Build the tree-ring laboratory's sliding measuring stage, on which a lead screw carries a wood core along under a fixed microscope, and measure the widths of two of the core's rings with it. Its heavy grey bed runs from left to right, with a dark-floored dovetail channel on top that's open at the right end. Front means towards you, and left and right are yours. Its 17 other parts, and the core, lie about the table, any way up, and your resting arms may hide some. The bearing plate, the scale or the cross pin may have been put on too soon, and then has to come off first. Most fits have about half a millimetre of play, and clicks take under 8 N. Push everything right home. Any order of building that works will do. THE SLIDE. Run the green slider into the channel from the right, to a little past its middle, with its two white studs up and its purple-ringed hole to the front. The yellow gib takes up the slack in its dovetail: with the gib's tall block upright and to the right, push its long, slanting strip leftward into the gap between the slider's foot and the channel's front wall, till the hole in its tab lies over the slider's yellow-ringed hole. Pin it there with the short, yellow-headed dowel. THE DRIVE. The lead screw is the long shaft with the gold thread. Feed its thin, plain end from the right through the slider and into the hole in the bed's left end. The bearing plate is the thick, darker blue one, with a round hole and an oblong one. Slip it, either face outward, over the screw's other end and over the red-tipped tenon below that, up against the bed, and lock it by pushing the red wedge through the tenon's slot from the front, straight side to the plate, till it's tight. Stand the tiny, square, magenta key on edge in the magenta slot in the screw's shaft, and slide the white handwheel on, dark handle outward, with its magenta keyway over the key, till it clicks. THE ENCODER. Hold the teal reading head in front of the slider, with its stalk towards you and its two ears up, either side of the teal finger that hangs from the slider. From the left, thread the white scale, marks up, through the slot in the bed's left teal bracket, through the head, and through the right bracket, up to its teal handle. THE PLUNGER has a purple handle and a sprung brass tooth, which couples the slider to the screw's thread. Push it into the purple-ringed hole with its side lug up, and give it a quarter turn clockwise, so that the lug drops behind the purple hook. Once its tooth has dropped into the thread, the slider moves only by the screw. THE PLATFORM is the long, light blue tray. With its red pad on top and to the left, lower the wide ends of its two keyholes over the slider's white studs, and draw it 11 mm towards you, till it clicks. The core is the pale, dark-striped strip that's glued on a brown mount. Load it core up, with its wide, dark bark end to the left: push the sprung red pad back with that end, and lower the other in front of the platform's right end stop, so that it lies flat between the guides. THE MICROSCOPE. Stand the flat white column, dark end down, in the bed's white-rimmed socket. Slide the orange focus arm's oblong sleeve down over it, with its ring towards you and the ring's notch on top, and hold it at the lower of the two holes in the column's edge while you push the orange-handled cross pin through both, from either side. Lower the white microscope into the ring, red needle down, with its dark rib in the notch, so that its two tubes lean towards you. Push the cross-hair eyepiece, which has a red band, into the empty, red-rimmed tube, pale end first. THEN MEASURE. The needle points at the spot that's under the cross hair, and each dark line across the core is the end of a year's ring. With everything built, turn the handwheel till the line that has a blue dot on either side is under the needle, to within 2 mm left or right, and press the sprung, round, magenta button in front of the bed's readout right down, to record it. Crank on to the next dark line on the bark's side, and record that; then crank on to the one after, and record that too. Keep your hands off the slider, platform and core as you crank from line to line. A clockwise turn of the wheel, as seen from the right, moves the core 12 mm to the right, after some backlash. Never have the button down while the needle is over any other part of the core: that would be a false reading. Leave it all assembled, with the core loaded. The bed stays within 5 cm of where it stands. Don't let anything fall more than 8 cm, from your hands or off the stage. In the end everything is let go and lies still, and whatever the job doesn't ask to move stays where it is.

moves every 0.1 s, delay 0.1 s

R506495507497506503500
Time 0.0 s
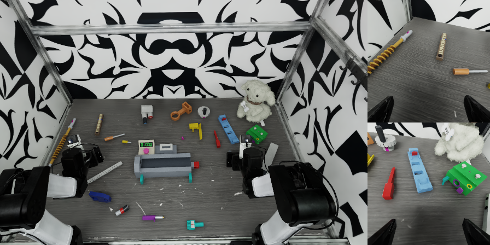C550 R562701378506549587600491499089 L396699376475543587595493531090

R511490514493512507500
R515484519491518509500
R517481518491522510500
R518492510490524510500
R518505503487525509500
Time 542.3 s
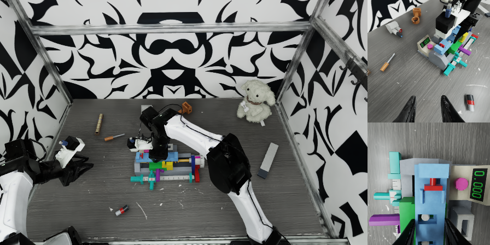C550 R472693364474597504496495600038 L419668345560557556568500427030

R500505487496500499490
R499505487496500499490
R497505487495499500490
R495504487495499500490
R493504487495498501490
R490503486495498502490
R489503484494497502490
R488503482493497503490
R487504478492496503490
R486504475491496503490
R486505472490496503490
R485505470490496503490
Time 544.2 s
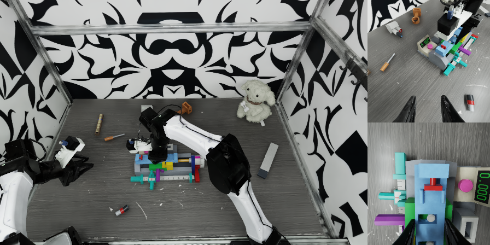C550 R472693363474597501495497600038 L419668345560557556568500427030

R499504491496501501490
R500503494497501500490
R500503494497501500490
R500502497498502500490
R501502499
R501501501499502500490
R501500503500502500490
R502500504
R502500504
R502500504
R501500504
R501500504
R501500504
R501500503
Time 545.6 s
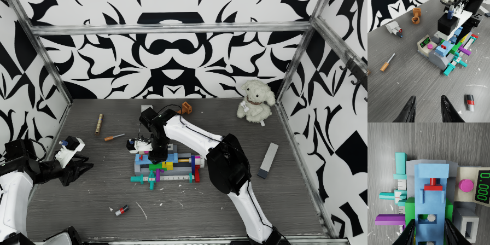C550 R472693362474597501495498600038 L419668345560557556568500427030

R501500503
R501500503
R501500503
R501500503
R500500503
R500500503
R500500503
R500500502
R500500502
R500500502
R500500502
R500500502
R500500502
R500500502
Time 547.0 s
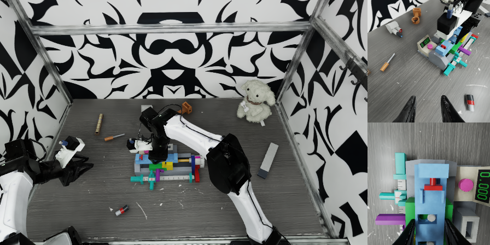C550 R472693363474597501496498600038 L419668345560557556568500427030

hold
R500500501
R500500499499500500490
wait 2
R500500499499500500515
R500500499499500500515
R499499499499499500512
R500500500500500500500
hold
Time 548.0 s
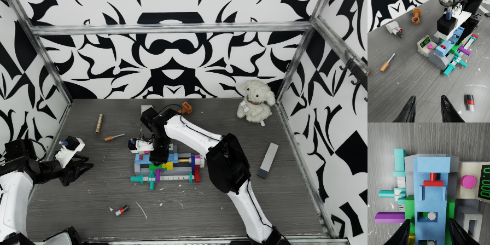C550 R473694363476597499497500600051 L419668345560557556568500427030

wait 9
R499500500
R500500500
hold
hold
hold
hold
hold
R497492499
R494484498
R494472497500501500500
R494461495500503501500
R496449491502509503507
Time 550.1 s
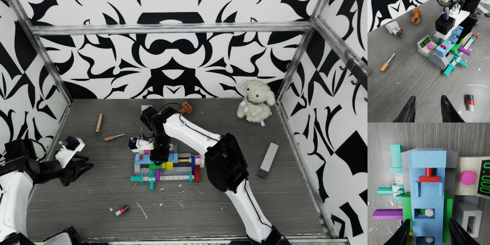C550 R475694363481598498499502600051 L419668345560557556568500427030

R496439488504515506507
R499434485505520508500
R499424484507523511500
R494429486508517512500
R494431484508517513500
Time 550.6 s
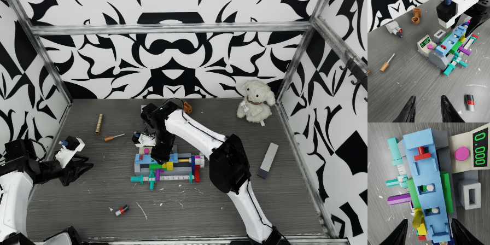C550 R480685361487599501522502598058 L419668345560557556568500427030

R497436483507519512500
R502437482507523512500
R505433483508525513500
R513442494507524513500
R520453506506523512500
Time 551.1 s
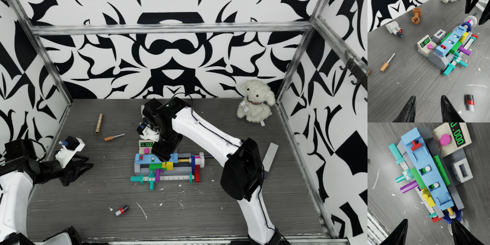C550 R485673356488599508547499588058 L419668345560557556568500427030

R519464511505519511500
R522472518504518510500
R522473519505516510500
R522472518505515510500
R524470518506515510500
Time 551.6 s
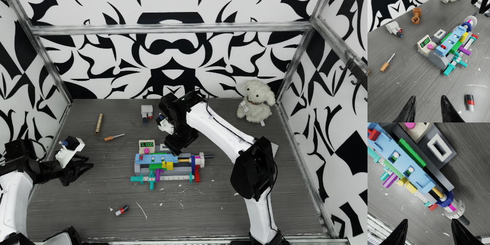C550 R499673361493599507569500572058 L419668345560557556568500427030

R525470518507515510500
R524471516507514510500
R525472515507514510500
R524472515507514510500
R523472514508514509500
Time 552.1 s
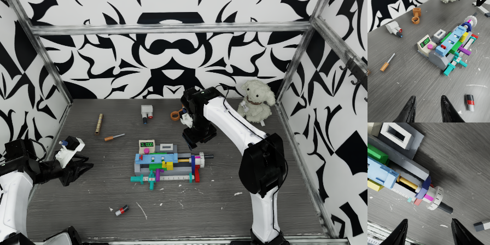C550 R516676368497600504584501554058 L419668345560557556568500427030

R523473514508514509500
R525474512508515508500
R523474511509514508500
R524474510509514508500
R525474510509515508500
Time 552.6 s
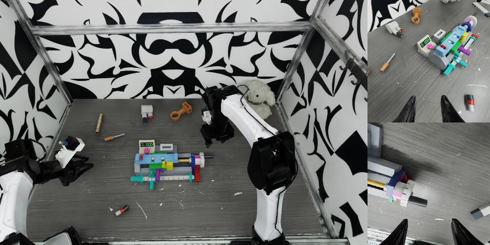C550 R532679371499600499594501533058 L419668345560557556568500427030

R523474511510514508500
R524475509510515507500
R524476507510515507500
R520476507510513507500
R523476507510514507500
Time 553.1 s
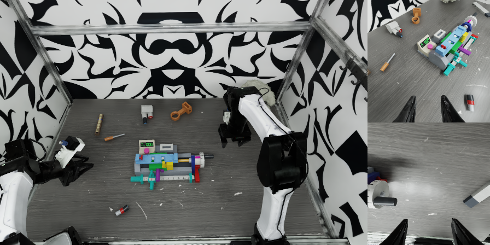C550 R549681371500600494599500510058 L419668345560557556568500427030

R524477506510515506500
R521478505510514506500
R522479505510515505500
R523480505510515505500
R519479507511513504500
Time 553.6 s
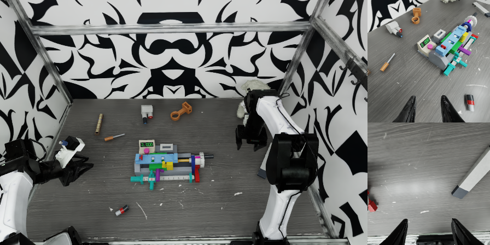C550 R564684369499599489599500488058 L419668345560557556568500427030

R520483516509512504500
R519486525508511503500
R519490530506510503500
R522499531503509503500
R522502529501509503500
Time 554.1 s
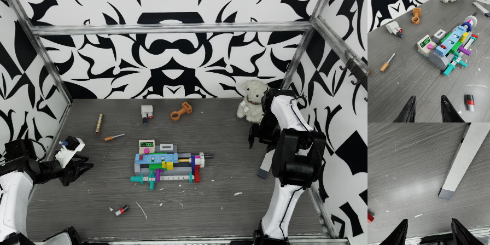C550 R577687371496599486595499469058 L419668345560557556568500427030

R523503528501508503500
R513495523504505502500
R513496519504505502500
R515497518503506502500
R518500522503506502500
